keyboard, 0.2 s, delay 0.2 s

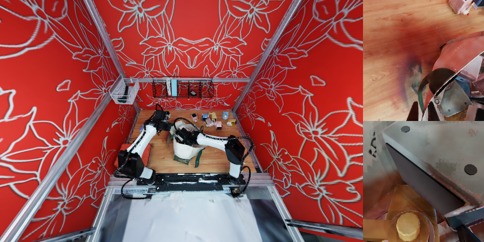R 8 803 403, -34 91 23, 72 9 69, 76. L -103 681 502, 29 81 51, 94 -13 -31, 10. Camera 879, 0 77 64, 100 -1 0

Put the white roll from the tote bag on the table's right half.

R> x60 L> x10
